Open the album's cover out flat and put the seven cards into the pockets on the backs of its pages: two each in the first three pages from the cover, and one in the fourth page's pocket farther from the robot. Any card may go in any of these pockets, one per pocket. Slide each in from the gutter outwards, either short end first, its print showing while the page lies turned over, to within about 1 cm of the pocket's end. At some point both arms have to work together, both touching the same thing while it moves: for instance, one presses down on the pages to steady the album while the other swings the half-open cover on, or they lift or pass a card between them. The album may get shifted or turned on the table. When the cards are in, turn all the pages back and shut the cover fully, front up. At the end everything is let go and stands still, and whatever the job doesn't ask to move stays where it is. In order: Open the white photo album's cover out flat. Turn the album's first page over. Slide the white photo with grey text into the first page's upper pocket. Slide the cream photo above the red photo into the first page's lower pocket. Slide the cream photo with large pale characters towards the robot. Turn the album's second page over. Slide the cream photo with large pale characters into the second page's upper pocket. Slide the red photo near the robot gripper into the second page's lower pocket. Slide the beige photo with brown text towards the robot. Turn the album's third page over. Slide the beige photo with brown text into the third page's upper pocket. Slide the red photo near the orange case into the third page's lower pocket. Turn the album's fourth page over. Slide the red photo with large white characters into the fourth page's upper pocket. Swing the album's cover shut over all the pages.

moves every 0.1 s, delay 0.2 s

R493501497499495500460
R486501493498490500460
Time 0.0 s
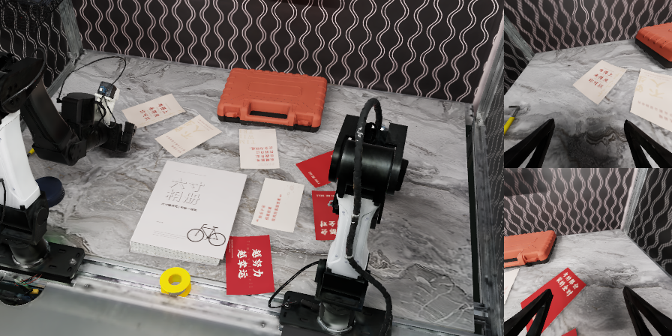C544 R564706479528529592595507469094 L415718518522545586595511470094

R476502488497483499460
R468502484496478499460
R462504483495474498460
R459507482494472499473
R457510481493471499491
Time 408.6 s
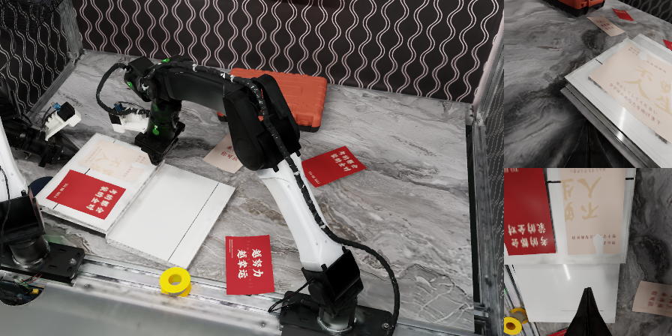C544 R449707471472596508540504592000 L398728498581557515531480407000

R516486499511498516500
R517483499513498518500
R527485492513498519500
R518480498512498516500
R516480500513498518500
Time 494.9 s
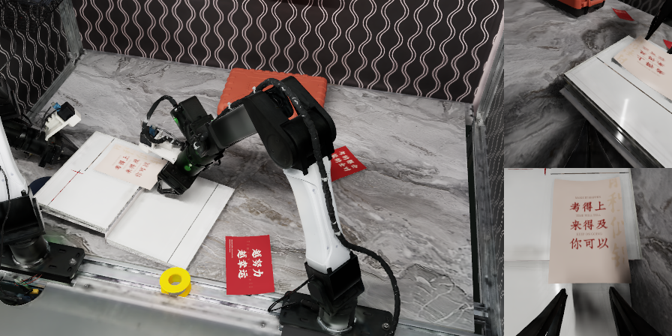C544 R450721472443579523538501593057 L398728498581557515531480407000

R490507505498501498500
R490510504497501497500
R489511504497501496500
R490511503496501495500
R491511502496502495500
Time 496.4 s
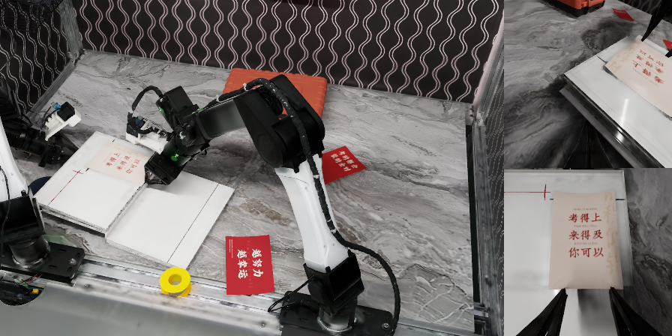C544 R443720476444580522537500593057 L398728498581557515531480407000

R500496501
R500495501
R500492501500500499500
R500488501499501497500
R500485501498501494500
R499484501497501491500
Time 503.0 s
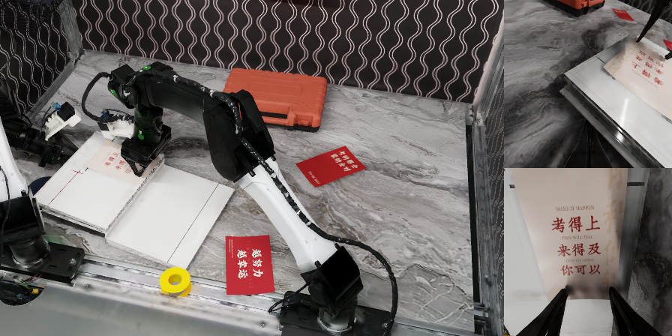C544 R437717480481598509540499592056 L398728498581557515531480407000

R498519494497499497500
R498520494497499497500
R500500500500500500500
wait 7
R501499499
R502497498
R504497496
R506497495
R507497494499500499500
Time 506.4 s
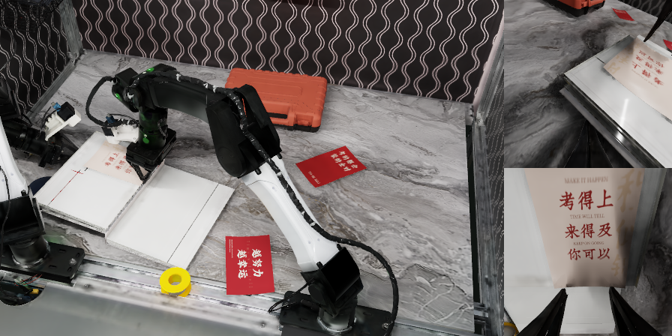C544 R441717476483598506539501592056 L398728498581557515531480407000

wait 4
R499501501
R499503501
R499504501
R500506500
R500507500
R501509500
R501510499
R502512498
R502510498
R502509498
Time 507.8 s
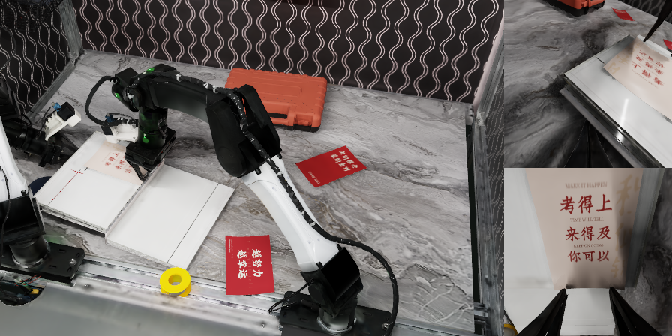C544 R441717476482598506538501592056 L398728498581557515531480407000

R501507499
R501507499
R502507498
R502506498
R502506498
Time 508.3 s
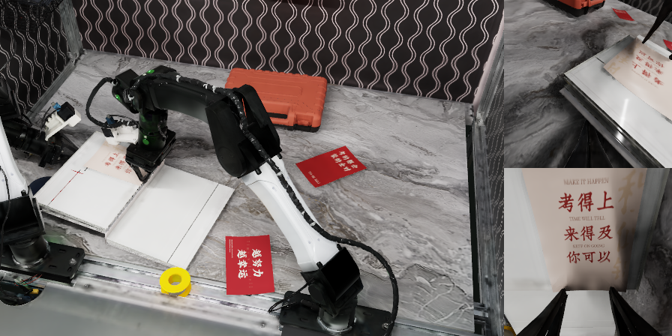C544 R441718476482598507538501592056 L398728498581557515531480407000

R501505499
R502505498
R502505498
R501505499
R500500500500500500500
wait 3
R500501500
R499501500
R498502501
R498502501
R497502502
R495502503
R494502504
R492504505
R493508504
R494511504
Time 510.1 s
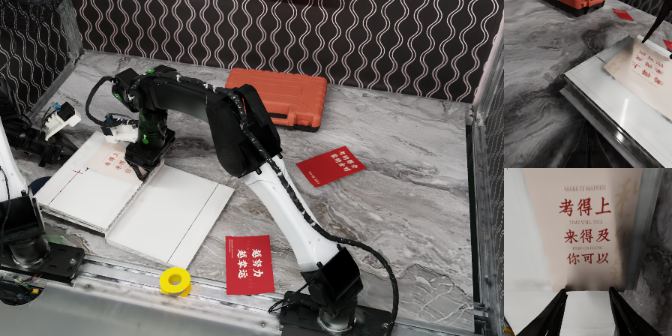C544 R440717477481598508538500592056 L398728498581557515531480407000

R494511503
R493512503
R494512502
R495512502
R495512501
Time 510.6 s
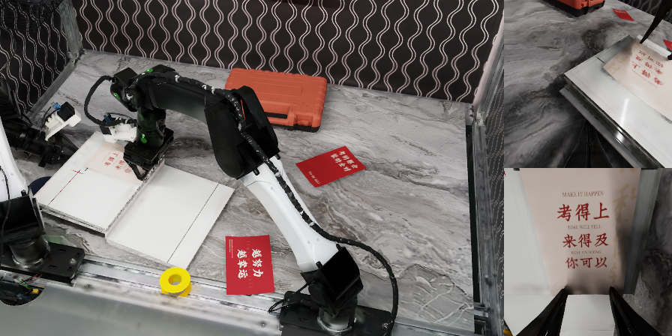C544 R439718478481598508538500592056 L398728498581557515531480407000

R495512501
R500500500500500500500
hold
hold
hold
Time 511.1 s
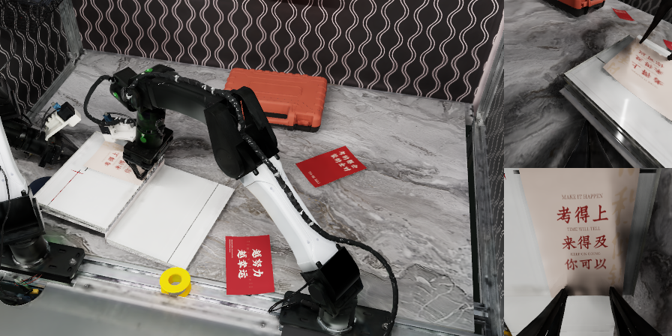C544 R439718478481598508539500592056 L398728498581557515531480407000

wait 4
R500498500
R500496500
R500495496499503499500
R500495494499505499500
R500495490499509499500
R501495487498510498500
R501495487498508498500
R501495488498508497500
R502495487498508497500
R503495487498508497500
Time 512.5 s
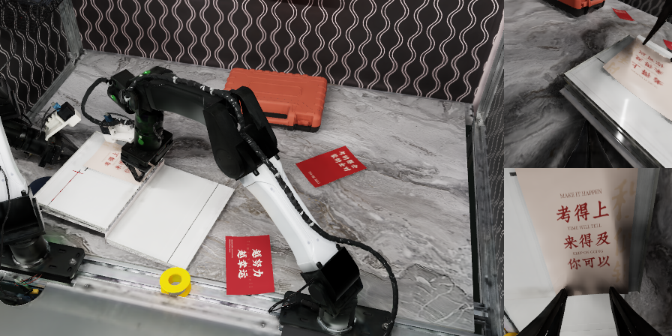C544 R438718476482598508547501588056 L398728498581557515531480407000

R503495485498508497500
R504495485498508496500
R504494486499508496500
R504494490499506497500
R504494492499504498500
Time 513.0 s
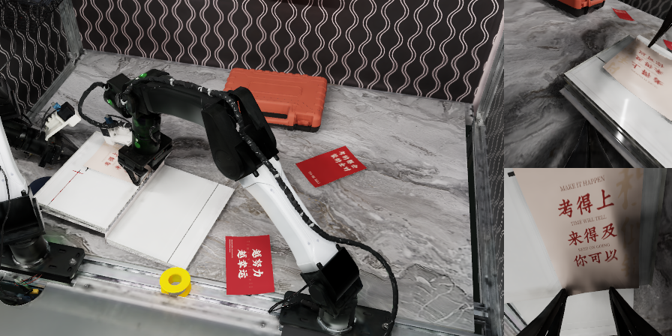C544 R438718472485599508555502584056 L398728498581557515531480407000

R504493495499503498500
R503493495
R503493496
R501492498
R500492499
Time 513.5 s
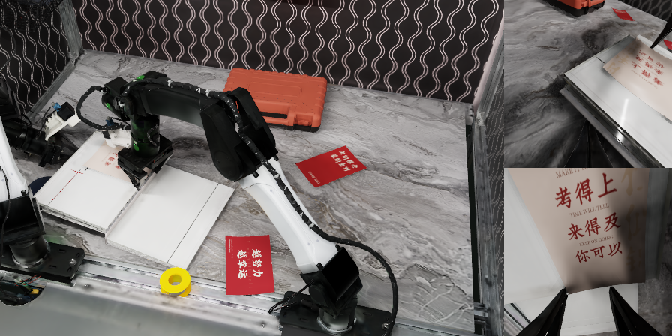C544 R439718471488599506557502582056 L398728498581557515531480407000

R499492501
R498492502
R498492503502500502500
R498492503502500502500
R497492503502499502500
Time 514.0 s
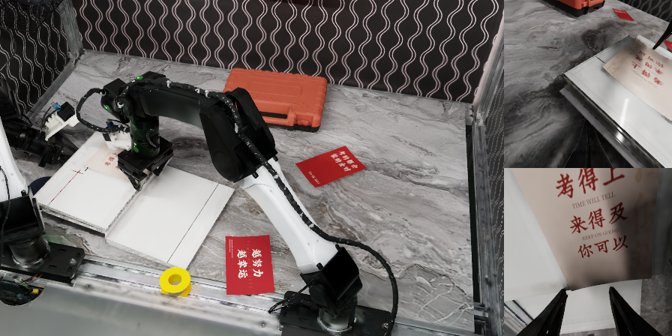C544 R440718469489599505558503582056 L398728498581557515531480407000

R498493503
R498496503
hold
hold
hold
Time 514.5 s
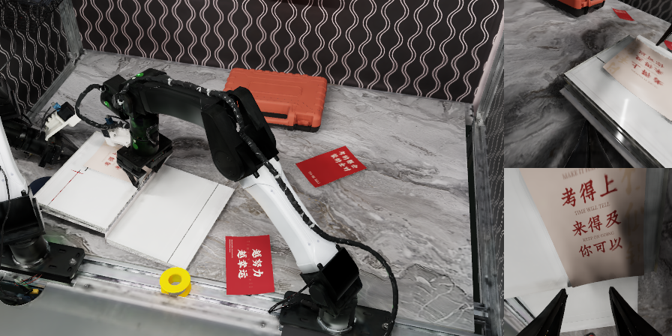C544 R439716470487599506558502582056 L398728498581557515531480407000

hold
hold
hold
hold
hold
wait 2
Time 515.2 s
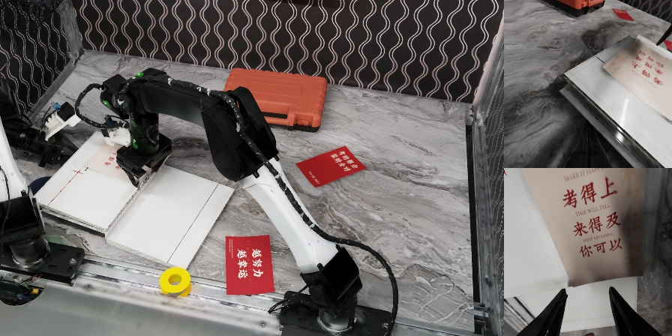C544 R439716470487599506557502582056 L398728498581557515531480407000

hold
R500503500
R500505500
R500506500
R500507500
R501509499
R501510499
R502511498
R503513498
R504514497
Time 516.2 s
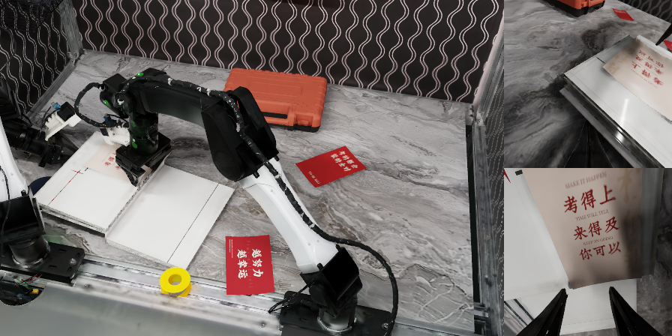C544 R438716471486599508557502582056 L398728498581557515531480407000

R504514497
R504513497
R503511497
R503510497
R503509497
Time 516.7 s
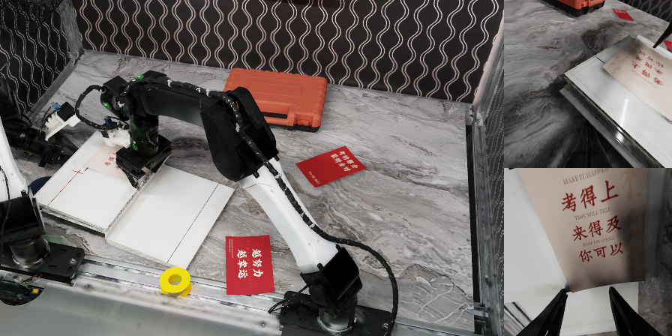C544 R438717471486599507557502582056 L398728498581557515531480407000

R503508497
R502506498
R501505499
R501504499
R501504499
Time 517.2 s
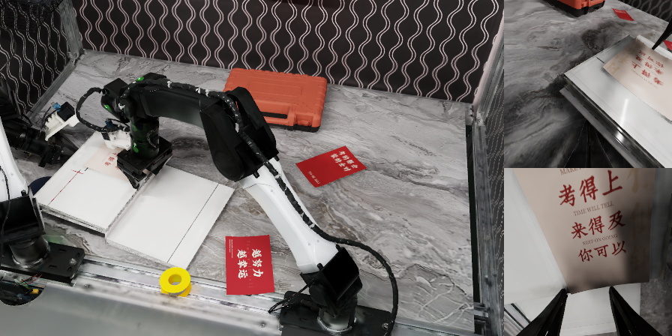C544 R439719470487599507557502582056 L398728498581557515531480407000

R501504499
R500500500500500500500
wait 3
R499500500
R498500501
R497501501
R495501502
R494500503
R493502503
R493504502500497500500
R493506501500495500500
R493506502500494500500
R493507501500493499500
R492507501499492500500
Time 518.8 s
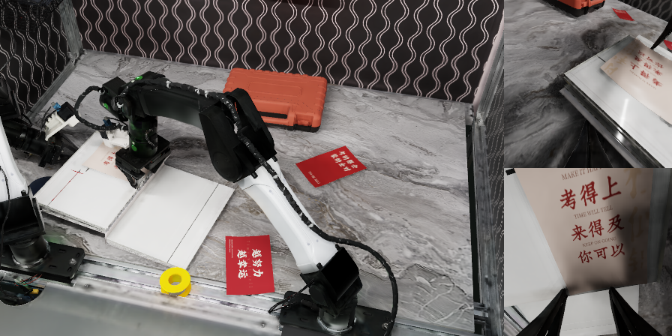C544 R438718471486599507555502583056 L398728498581557515531480407000

R491507501499492500500
R492507501499494500500
R494508500499496500500
R496508499499497499500
R496508498
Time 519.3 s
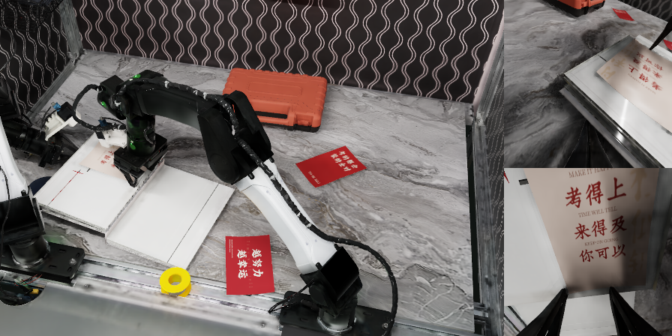C544 R436718472486599507550501587056 L398728498581557515531480407000

R500500500500500500500
hold
hold
hold
hold
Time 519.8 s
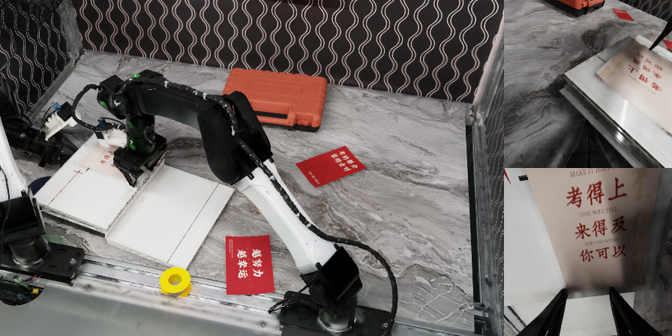C544 R436718472486599507550501587056 L398728498581557515531480407000

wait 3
R499500500500498500500
R499500500500496500500
R498499501500494500500
R497499501500492500500
R496499501499491500500
R496501501499491500500
R496503500498491500500
R497503499498491500500
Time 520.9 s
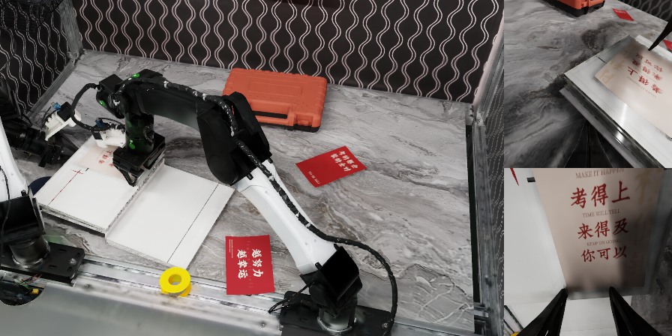C544 R435718473485599508543499590056 L398728498581557515531480407000

R497503499498493500500
R498503498497496500500
R498503498497497500500
R498503498497498501500
R500500500500500500500
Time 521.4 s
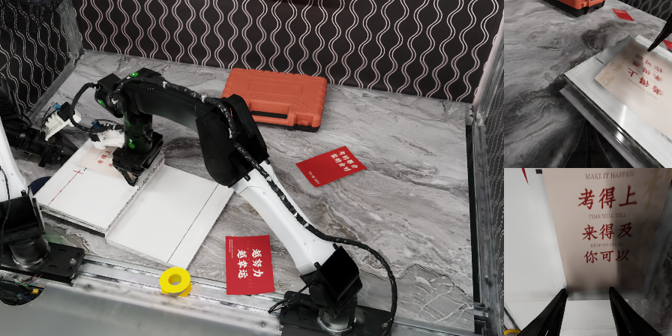C544 R435718473486599507538499593056 L398728498581557515531480407000

hold
hold
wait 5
R500497500500500500537
R500494500500500500537
R502488502501500502520
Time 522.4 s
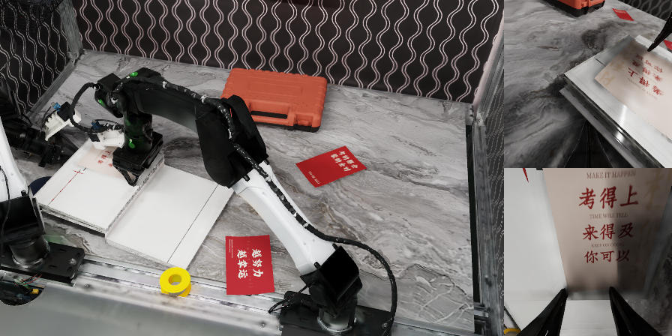C544 R435718473485599505537501593072 L398728498581557515531480407000

R502481503503500504500
R504468502503500507500
R505454502504500511500
R512451504505507511500
R517451507506513511500
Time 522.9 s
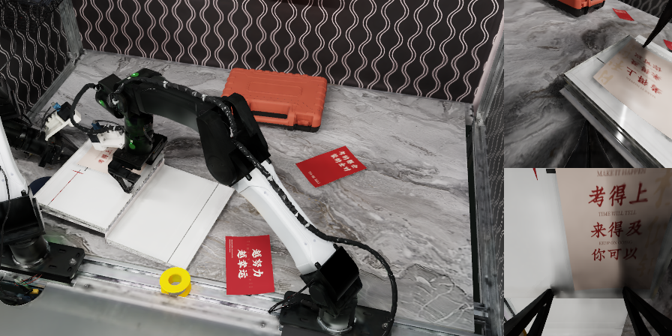C544 R436717471485599504537502593092 L398728498581557515531480407000

R523462510507520509500
R526474512507525508500
R530483513507528507500
R530485515508529507500
R530482518509530507500
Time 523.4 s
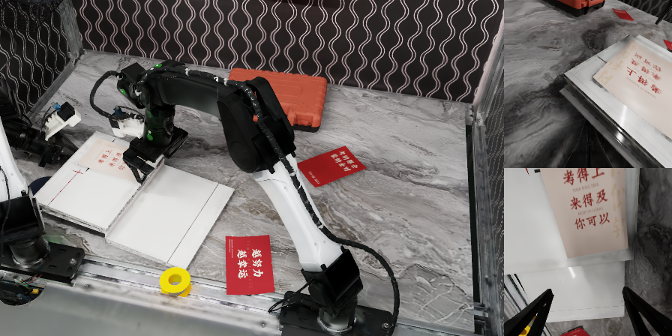C544 R448712471481598508555504583092 L398728498581557515531480407000

R529479520511530507500
R529479521511531507500
R531481519511531506500
R532482519510531506500
R533483519510531505500
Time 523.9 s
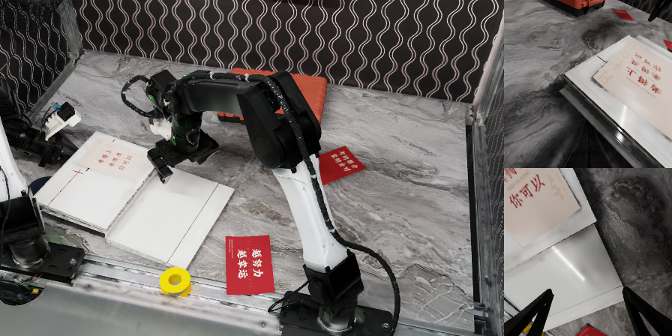C544 R462714472484597518580503560092 L398728498581557515531480407000

R533483519511531504500
R533484518511531504500
R534484517511530504500
R535484518511531503500
R536484519511531503500
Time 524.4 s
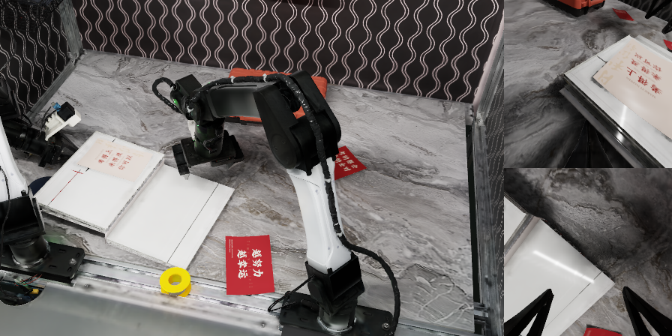C544 R475716474491596526596502528092 L398728498581557515531480407000

R536485518511531502500
R538485517511531502500
R538485516511531501500
R538485517511531501500
R539486516511531500500
